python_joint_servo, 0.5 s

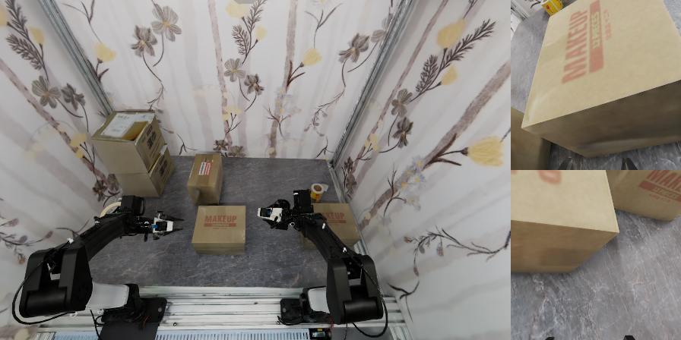R joints 6 78 43 -16 -42 -73, 313 -157 133, 39 71 -58, 88 -12 45, 40. L joints 8 80 41 -32 66 103, 262 186 132, 22 -89 -40, -87 0 -49, 29. Camera -111 -86 883, 67 -2 -75, 0 -100 3
right.servo_j([0.102, 1.361, 0.754, -0.281, -0.731, -1.282])
right.gripper.move(0.040)
left.servo_j([0.146, 1.401, 0.710, -0.564, 1.149, 1.790])
left.gripper.move(0.029)

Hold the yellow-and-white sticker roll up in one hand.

right.servo_j([-0.028, 1.536, 1.111, -0.679, -0.622, -1.256])
left.servo_j([0.096, 1.218, 0.769, -0.731, 1.199, 1.581])
left.gripper.move(0.031)
